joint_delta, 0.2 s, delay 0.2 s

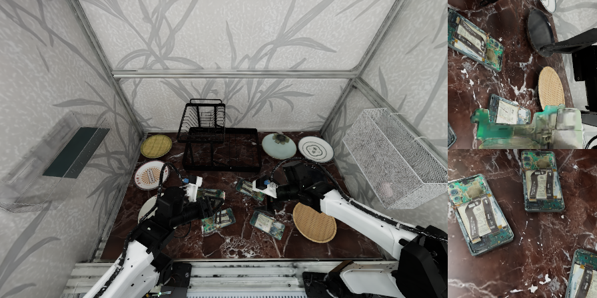R joints 30 84 52 -20 -39 -45, 258 -33 145, 10 78 -61, 99 -7 8, 94. L joints -23 40 25 -13 30 -49, 210 122 186, 51 -76 -41, -18 -55 81, 60. Camera -42 80 795, 64 4 -77, 6 -100 0

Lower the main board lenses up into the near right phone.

R463379313840343411501 L348565513696585183494
